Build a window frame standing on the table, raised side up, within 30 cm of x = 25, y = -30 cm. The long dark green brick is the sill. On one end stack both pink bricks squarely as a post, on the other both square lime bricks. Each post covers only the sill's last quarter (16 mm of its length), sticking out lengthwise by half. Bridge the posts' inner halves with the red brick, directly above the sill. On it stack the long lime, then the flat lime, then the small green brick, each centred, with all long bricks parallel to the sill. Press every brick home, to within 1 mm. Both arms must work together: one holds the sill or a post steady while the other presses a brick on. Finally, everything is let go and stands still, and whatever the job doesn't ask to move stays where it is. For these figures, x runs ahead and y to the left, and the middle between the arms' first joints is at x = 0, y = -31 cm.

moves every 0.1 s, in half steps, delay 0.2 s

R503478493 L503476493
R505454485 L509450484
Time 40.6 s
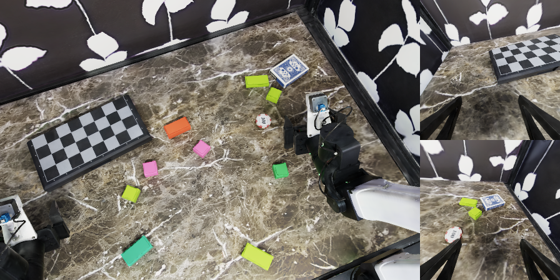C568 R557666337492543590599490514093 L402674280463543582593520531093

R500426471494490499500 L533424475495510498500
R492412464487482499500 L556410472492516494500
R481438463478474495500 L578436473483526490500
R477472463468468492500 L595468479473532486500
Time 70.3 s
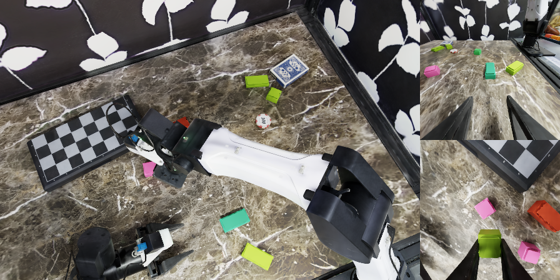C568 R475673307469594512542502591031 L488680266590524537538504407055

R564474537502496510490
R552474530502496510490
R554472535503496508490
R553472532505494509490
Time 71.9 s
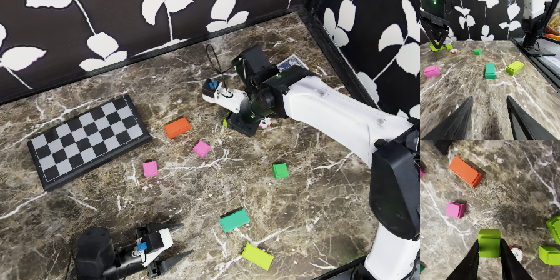C568 R514670335467593516547502588031 L488680266590524537538504407055

R562478528499494506490
R550476525501494507490
R551482527502494505490
R552488525500492504490
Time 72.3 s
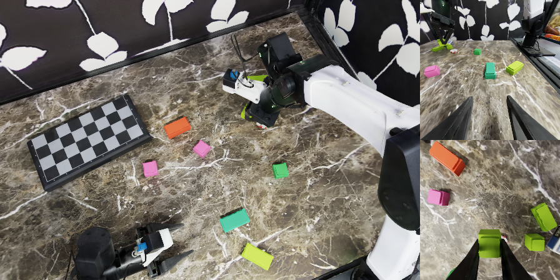C568 R525669341467593516548502588031 L488680266590524537538504407055

R561492529498494505490
R551498523496496505490
R555506520496496505490
R557508514494494504490
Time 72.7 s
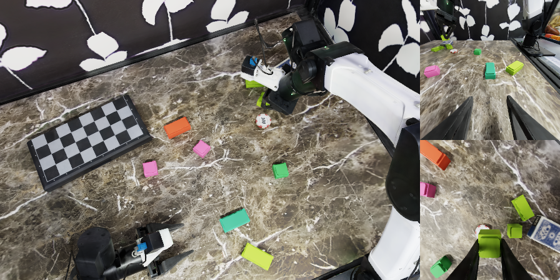C568 R535667348466592519549500587031 L488680266590524537538504407055

R562508519496492505490
R552504516496494505490
R544510515496494505490
R528514510496494505490
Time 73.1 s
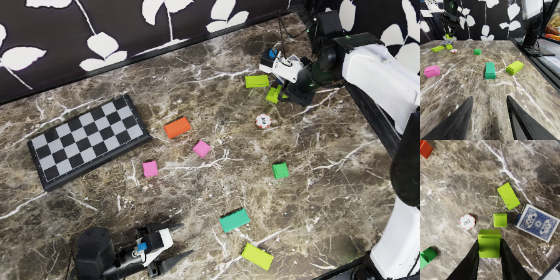C568 R546668353467592519550500587031 L488680266590524537538504407055

R523518508495494506490
R520518504495494506490
R514510502495496506490
R496510498496496505490
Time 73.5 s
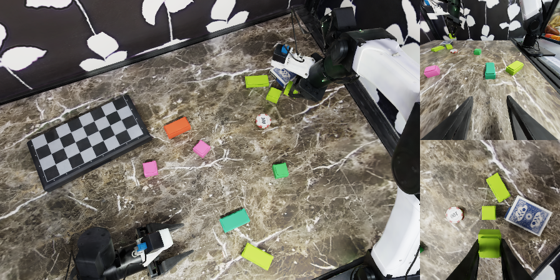C568 R552670356467592519549500587031 L488680266590524537538504407055

R483510495498496505490
R477514492498496505490
R477516492498496505490
R474520490495496506490
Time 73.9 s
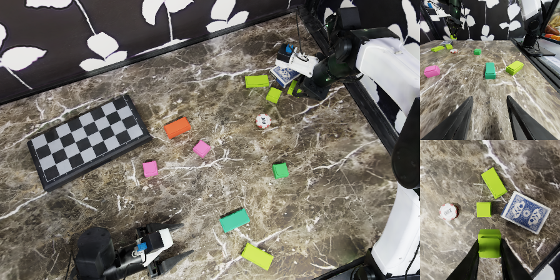C568 R554671358467592519549500587031 L488680266590524537538504407055

R473526488493496506490
R475524487493498506490
R480518487493498506490
R482512487495498506490
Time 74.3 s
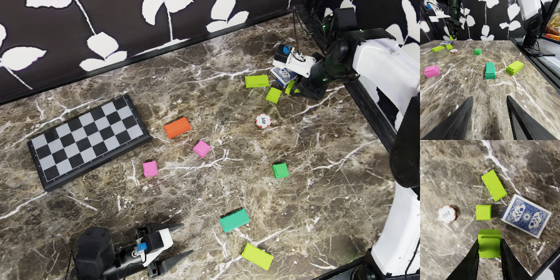C568 R553672358467592519548500587031 L488680266590524537538504407055

R484512486495498506490
R484512486495498506490
R485512485493498506490
R487512485494500504490
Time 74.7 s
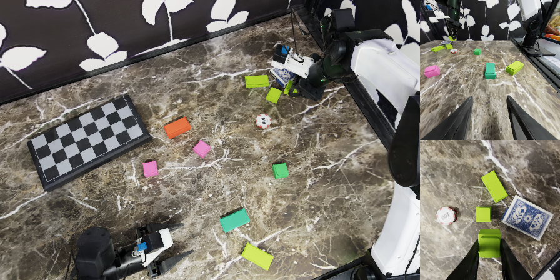C568 R552673359466592519548500588031 L488680266590524538538504407055

R490508487495500502490
R495506491
hold
hold
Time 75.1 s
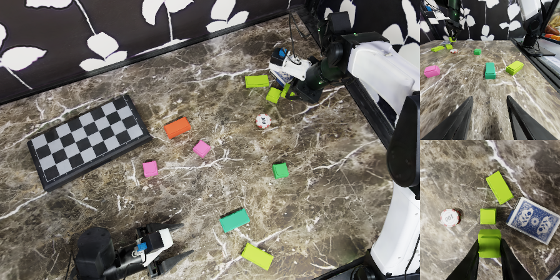C568 R550674357465592517548502588031 L488680266590524538538504407055

hold
R487498505
R475496511
R475494513
R472492518
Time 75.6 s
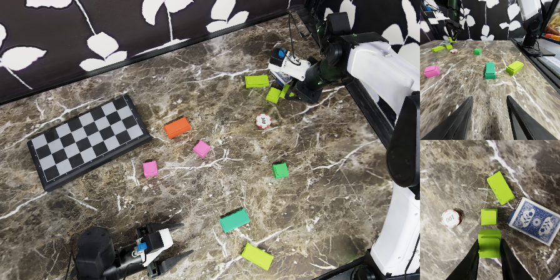C568 R549675357464592516548503588031 L488680266590524538538504407055

R478488521
R481490522
R485492519
R488494517
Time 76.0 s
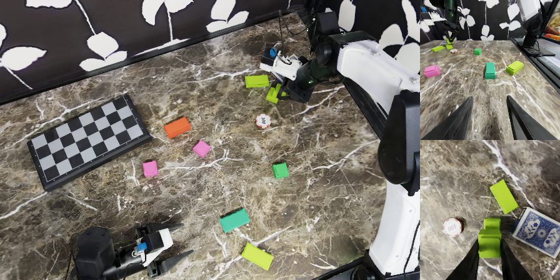C568 R545675358463592515547504588031 L488680266590524538538504407055

R494498515
R498502514
R499504513
R500500515
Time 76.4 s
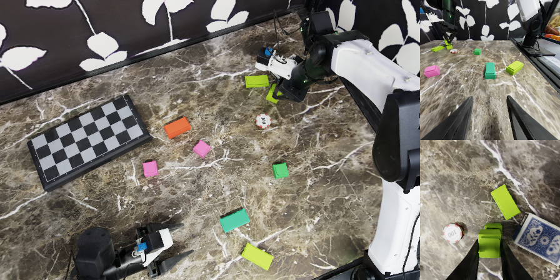C568 R542676359463592514548505588031 L488680266590524538538504407055

R500496515505500498490
R502494514505500498490
R502494514505500498490
R502494514505500498490
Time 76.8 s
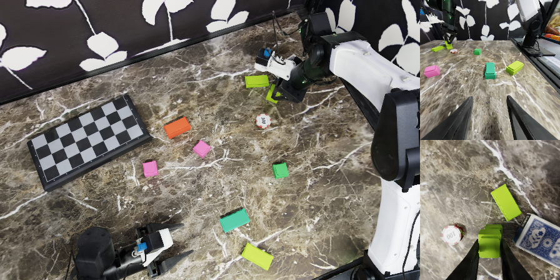C568 R542677359463592514548506588031 L488680266590524538538504407055

R502494514505500498490
R503494512505500498490
R502494510
R503494508
R502496505
R503496503
